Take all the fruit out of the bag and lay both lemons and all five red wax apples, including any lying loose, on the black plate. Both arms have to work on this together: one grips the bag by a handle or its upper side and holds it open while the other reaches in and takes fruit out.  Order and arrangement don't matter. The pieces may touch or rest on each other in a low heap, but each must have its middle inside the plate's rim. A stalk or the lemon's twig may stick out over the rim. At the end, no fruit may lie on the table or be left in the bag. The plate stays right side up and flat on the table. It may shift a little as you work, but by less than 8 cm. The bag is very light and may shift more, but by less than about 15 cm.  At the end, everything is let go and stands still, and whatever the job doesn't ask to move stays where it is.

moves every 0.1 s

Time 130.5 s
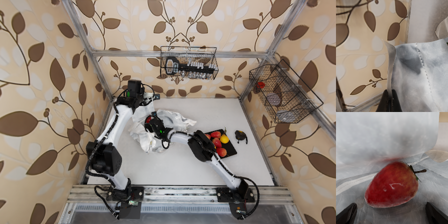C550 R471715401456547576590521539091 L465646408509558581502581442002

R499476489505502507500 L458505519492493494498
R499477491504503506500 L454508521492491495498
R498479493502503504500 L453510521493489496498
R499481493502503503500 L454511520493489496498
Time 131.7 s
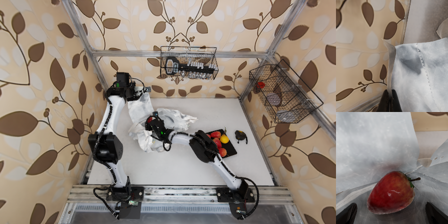C550 R472709400457542580590524536091 L455648415517565574514573433002

R497500499 L481506504499492505498
R498501500 L488500502501495505498
R498500501 L494495500502498505498
R498500501 L497493499503500505498
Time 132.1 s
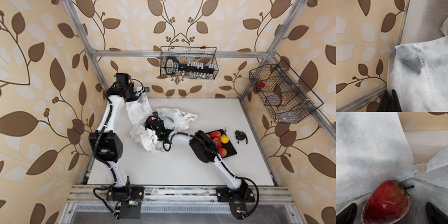C550 R471709399457542580590524536091 L452651416512567573517571432002

R498500501 L497493499503500504498
L497493499503500504498
L498491498503501503498
L499490498503501502498
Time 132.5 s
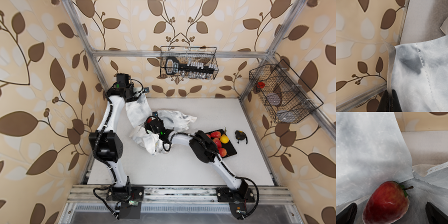C550 R471709399456542579589525537091 L450652416509567573517572432002

L500490498503502502498
L501489499503502501498
R501501502 L501489499503502501499
R502502502 L501491500503502501499
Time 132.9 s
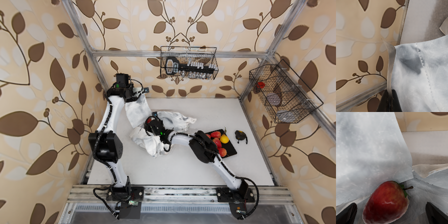C550 R470708399455541579589525538092 L450651415508567574517572433002

R502502502 L501492501502502501499
R502503502 L502494501
R503504501 L501495502
R503504502 L501495502
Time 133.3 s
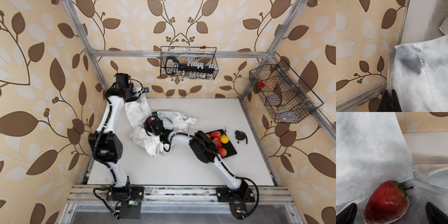C550 R470708399455541579589525538092 L450650415509567574516572433002

R503504501 L501495502
R503504501 L500497502
R503505501 L500499502
R503506501 L499500502
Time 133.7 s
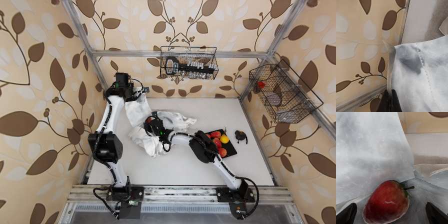C550 R470707399454540579589525538092 L451649415510566574515573433002

R503506501 L500500502
R503505501 L499500502
R503505500 L499500502
R502505500 L499500502
R502505500 L500501502
R502505500 L499501502
R502505500 L499501502
